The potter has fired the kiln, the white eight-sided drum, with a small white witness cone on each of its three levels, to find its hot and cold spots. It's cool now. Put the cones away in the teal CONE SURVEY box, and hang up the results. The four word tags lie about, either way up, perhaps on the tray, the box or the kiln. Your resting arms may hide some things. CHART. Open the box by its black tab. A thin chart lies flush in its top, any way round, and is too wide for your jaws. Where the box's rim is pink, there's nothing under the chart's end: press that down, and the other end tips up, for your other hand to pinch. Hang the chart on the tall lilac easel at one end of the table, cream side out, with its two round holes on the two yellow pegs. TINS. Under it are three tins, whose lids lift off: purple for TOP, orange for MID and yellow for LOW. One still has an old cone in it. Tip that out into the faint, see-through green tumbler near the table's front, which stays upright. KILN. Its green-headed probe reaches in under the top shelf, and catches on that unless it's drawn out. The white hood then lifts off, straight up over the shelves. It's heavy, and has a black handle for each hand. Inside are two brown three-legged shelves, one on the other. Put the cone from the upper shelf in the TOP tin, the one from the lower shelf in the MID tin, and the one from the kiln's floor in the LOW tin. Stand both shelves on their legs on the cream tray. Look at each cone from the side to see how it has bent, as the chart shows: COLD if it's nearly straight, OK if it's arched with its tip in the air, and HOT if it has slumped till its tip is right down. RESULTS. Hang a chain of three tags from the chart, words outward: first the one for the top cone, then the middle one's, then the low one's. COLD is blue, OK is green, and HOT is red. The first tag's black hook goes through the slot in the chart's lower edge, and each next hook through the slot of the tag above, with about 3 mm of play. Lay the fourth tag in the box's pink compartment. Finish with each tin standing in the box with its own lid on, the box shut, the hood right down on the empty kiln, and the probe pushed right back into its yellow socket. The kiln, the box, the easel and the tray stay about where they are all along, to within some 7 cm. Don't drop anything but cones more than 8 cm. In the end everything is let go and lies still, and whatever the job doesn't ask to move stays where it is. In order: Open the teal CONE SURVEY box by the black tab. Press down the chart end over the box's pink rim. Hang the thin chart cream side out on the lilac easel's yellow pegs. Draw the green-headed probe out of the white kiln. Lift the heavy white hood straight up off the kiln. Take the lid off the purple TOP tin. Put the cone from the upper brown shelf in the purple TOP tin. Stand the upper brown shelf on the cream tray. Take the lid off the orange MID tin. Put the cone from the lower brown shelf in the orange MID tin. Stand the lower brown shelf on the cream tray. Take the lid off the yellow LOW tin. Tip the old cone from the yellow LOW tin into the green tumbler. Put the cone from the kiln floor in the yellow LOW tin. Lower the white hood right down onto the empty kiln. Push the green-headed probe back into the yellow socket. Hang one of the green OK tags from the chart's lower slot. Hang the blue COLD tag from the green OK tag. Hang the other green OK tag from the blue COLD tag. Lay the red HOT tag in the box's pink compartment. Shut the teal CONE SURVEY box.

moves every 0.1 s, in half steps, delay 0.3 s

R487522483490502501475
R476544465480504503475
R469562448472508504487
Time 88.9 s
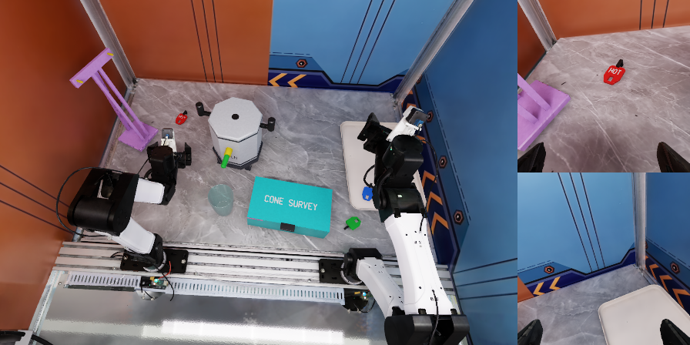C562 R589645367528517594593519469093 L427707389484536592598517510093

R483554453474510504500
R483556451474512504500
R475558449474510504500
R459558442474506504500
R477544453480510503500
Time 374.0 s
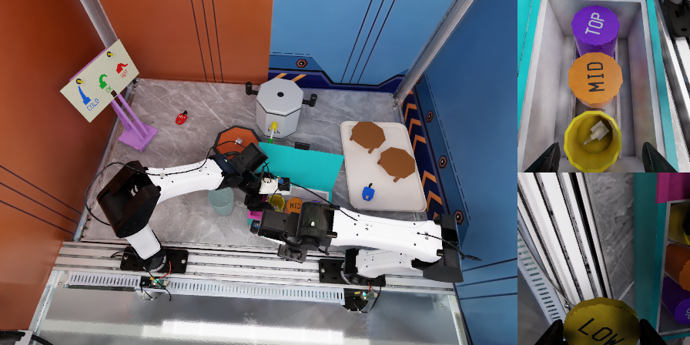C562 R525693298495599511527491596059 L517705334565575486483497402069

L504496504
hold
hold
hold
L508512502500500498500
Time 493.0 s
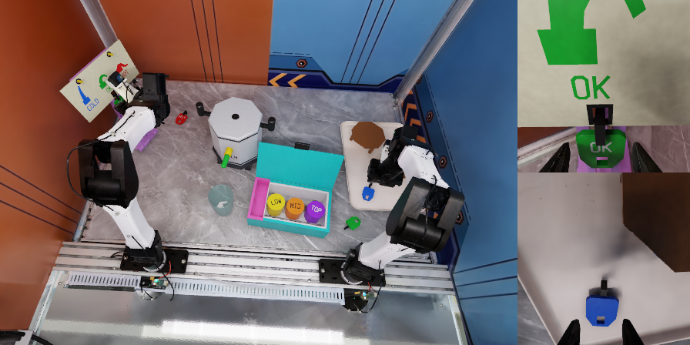C562 R604712355504599513595500470032 L391677408417537541545502589052

L517490491
L521486489
L521484485
L517480481
L513476479
L511470479502494504500
L511466477504494504500
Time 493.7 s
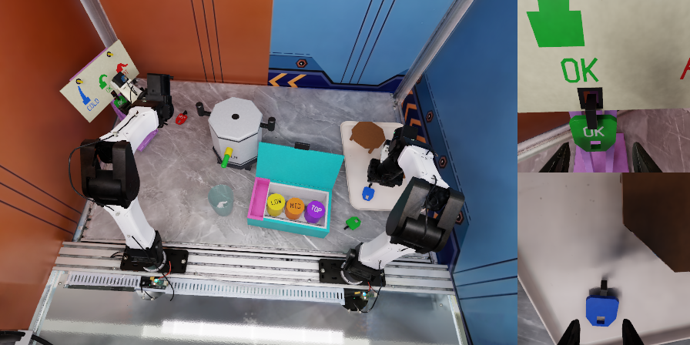C562 R604712355504599513595500470032 L395678408418538542547502588052

L507464482504494504500
L501462484506494504500
L497460486506494504500
L495458488508496504500
L495458490508496504500
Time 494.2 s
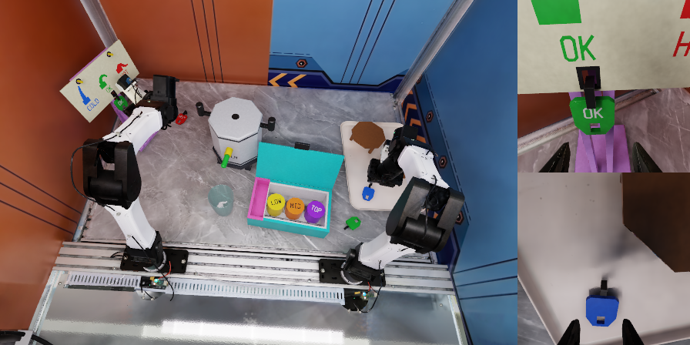C562 R604712355504599513595500470032 L398679406418539541546504588052

L495458490508496504500
L498464492506496504500
L498476496
L500488500
hold
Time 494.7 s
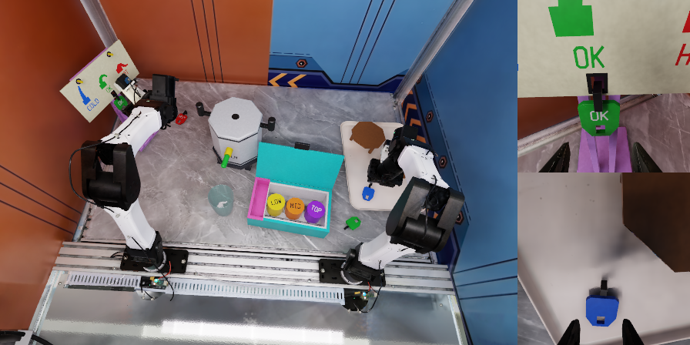C562 R604712355504599513595500470032 L397675405417537541545502589052

hold
hold
hold
hold
hold
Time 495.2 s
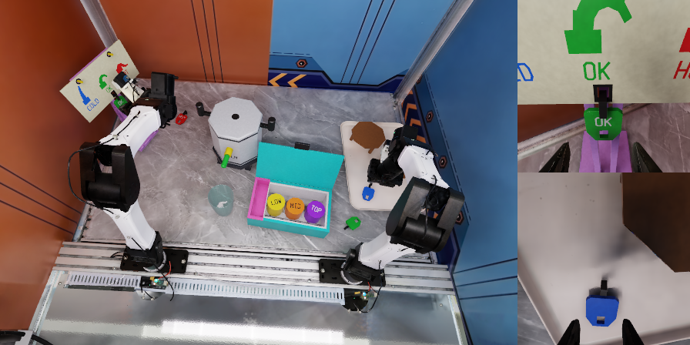C562 R604712355504599513595500469032 L397673405416536541544502590052

hold
R504518508504508498500
R509534514506514498500
R511542517508516498500
R509542517506512498500
R509534515506508496500
R509528512504506496500
R507524510
R506520508
